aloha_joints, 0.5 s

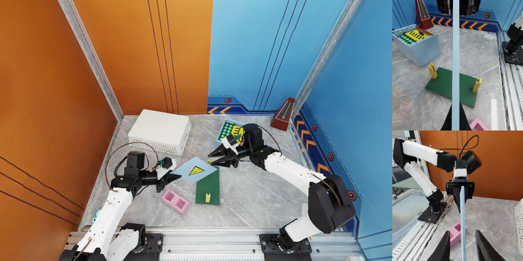R joints 25 90 60 5 -79 -23, 247 -1 276, -27 96 -8, 96 27 -1, 34. L joints -6 56 39 -33 60 44, 208 139 207, 24 -89 -38, -96 -27 2, 4. Camera -127 61 900, 64 0 -77, 0 -100 0
[-0.105, 0.971, 0.674, -0.575, 1.042, 0.762, 0.04, 0.444, 1.572, 1.047, 0.083, -1.387, -0.407, 0.36]

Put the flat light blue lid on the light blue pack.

[-0.105, 0.971, 0.674, -0.575, 1.042, 0.762, 0.00, 0.454, 1.591, 1.054, 0.108, -1.382, -0.379, 0.37]
